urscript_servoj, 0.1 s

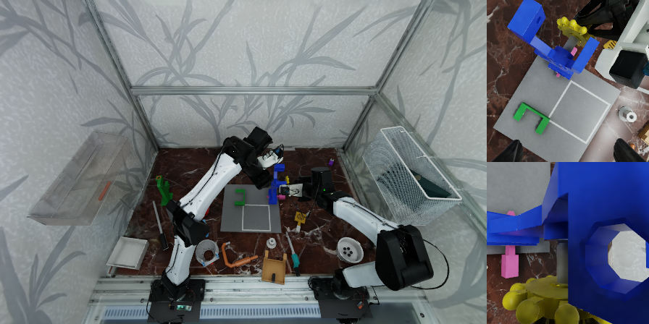R joints 14 83 49 -6 -15 -79, 381 -163 141, 66 43 -62, 70 -3 72, 24. L joints -41 119 138 -84 8 17, 329 -15 270, 22 -37 -90, -87 -50 0, 70. Camera -111 61 894, 64 -1 -77, -1 -100 0
servoj([0.2470, 1.4442, 0.8543, -0.0978, -0.2574, -1.3753]) # right
rq_move(190) # right
servoj([-0.7153, 2.0772, 2.4148, -1.4713, 0.1427, 0.2966]) # left
rq_move(64) # left

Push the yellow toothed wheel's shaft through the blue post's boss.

servoj([0.2744, 1.4688, 0.8760, -0.0879, -0.2525, -1.3558]) # right
rq_move(255) # right
rq_move(62) # left
